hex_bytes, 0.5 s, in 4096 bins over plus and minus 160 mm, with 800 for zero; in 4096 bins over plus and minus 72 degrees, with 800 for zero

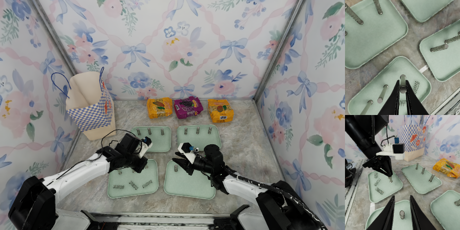R -6 727 364, -88 25 40, 42 2 91, 31. L -161 783 367, 34 88 32, 80 -9 -59, 12. Camera 878, -3 76 64, 100 3 0

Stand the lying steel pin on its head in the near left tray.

7F67FB7FD8047FA803A9A79B7F78AC847802828FFF
